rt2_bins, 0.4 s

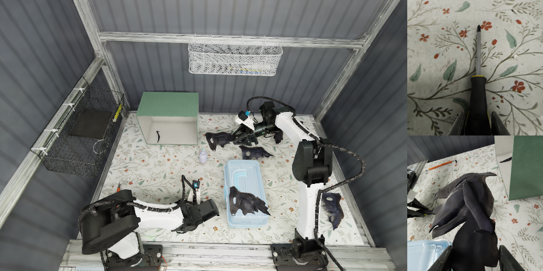R 432 -96 170, -7 88 -47, 97 -5 -24, 46. L 193 88 22, 63 -5 -78, -12 -99 -3, 24. Camera -114 58 877, 62 -1 -78, -1 -100 1

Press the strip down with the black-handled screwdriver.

0 128 128 128 128 128 128 156 130 123 136 121 126 128 217
